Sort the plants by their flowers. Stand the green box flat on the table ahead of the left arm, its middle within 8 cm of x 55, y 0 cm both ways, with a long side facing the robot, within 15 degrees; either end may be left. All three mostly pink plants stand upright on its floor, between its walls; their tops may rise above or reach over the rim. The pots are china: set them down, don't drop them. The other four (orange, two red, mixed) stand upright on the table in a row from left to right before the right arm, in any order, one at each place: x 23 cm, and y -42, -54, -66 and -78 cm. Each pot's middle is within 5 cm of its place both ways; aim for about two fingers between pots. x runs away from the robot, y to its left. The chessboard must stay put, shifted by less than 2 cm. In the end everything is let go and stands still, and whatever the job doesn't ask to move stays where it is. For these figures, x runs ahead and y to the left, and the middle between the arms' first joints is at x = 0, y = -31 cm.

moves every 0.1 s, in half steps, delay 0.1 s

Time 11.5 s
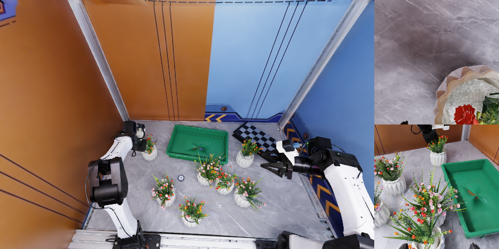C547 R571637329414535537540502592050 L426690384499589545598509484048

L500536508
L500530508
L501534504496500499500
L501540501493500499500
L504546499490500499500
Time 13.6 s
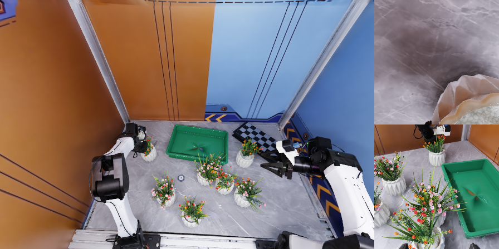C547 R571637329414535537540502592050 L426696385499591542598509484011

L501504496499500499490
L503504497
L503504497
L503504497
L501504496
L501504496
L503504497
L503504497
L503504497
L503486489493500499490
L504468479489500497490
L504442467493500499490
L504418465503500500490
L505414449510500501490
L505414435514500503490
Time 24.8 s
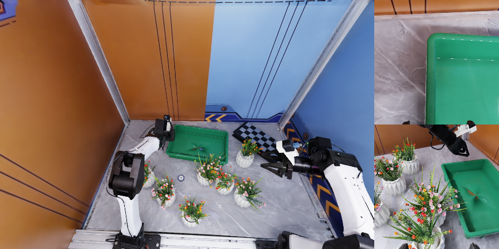C547 R571637329414535537540502592050 L471684405522568570597489480045

hold
L498526490486502503500
L498550482473504505500
L497570489470504505500
L497580492472504506500
L497574494476504504500
L500560492483504503500
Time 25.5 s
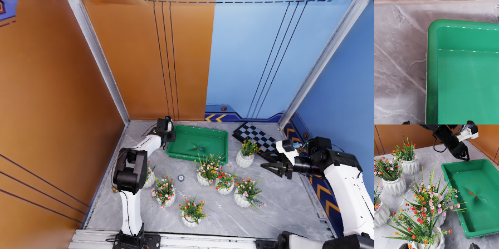C547 R571637329414535537540502592050 L471694406521575563598489481045

L498544490489504503500
L500534492493504501500
L499532493493504501500
L499530493494504500500
L499528493496504501500
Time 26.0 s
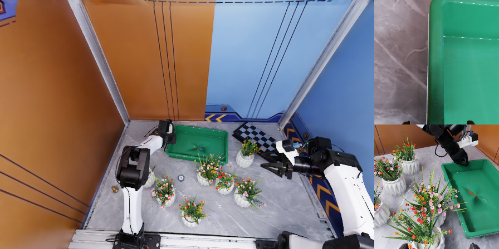C547 R571637329414535537540502592050 L471700406520578559598489482045

L500524494
L500526492496504501500
L498530490493504501500
L498528487493504501500
L498524487493504501500
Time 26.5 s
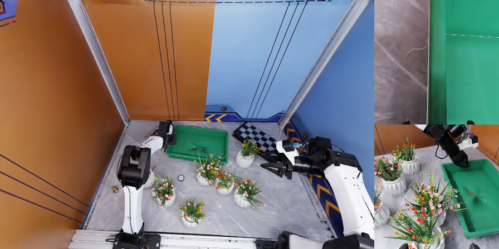C547 R571637329414535537540502592050 L471702406520578559598489482045

L497516489496504501500
L497514489
L497514489496504501486
L498516487496504501486
L500516489494504500493
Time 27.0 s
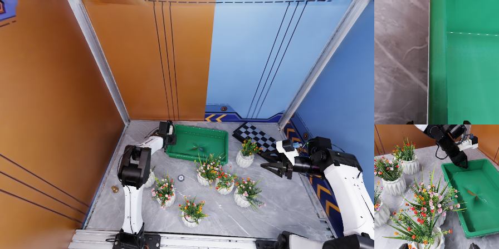C547 R571637329414535537540502592050 L471702406520578559598489481032

L500514489
L500510492
L500508492
L500506494497500500468
L499504496497500500468
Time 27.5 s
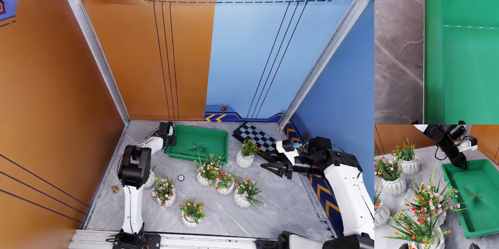C547 R571637329414535537540502592050 L471704405521579558597489480012

L500502497497500500487
L500502497499500499488
L499502499499500499488
L500502497499500499488
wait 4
L498486490494500500490
L497472483490500502490
L486450489494500500490
L472428497501500501490
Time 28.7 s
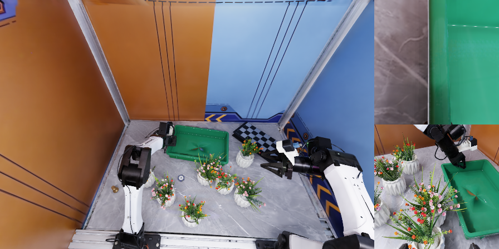C547 R571637329414535537540502592050 L471704404521581555597489480012

L446428498
L424428501507496499490
L411430505513494498490
L411432505514492497490
L418432507517494497490
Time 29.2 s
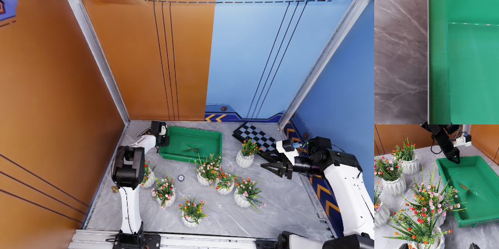C547 R571637329414535537540502592050 L456703401518584551598489484012

L424434509517496497490
L425434511518498496490
L424436509520498497490
L422436508520498497490
L424438509520498497490
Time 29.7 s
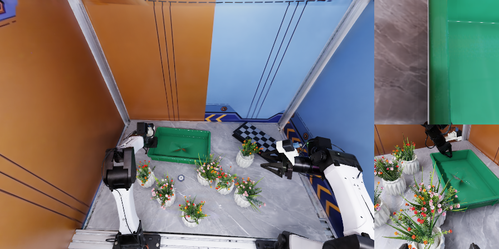C547 R571637329414535537540502592050 L438703399516584552599489488012

L424440512520498497490
L424442512518496498490
L425446514518498498490
L427450515518498498490
L454448519518500498490
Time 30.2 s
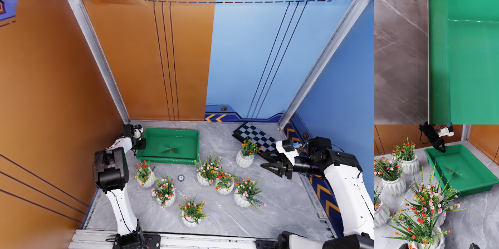C547 R571637329414535537540502592050 L421703397513584553599489493012

L458454523520500497490
L464460529520502497490
L462464530520502497490
L464472532518500498490
L469474534518498498490
